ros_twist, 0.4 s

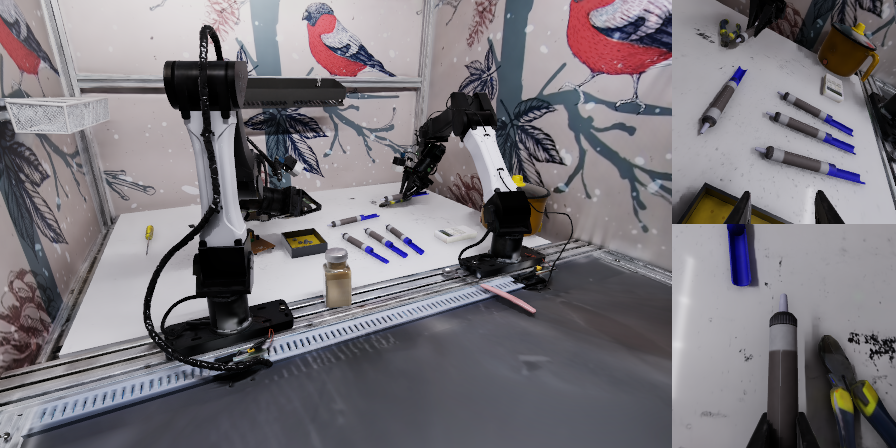R 440 -325 48, 3 62 -79, 100 0 4, 18. L 272 63 107, 12 -94 -33, -90 -24 37, 40. Camera -511 336 390, 85 -37 -37, -40 -92 0

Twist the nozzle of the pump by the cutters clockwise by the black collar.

right_twist: {linear: {x: 0.002, y: -0.002, z: -0.031}, angular: {x: 0.00, y: -0.02, z: -0.01}}
right_gripper: {position: 0.000}
left_twist: {linear: {x: 0.001, y: 0.000, z: -0.001}, angular: {x: 0.00, y: 0.00, z: 0.00}}
left_gripper: {position: 0.040}
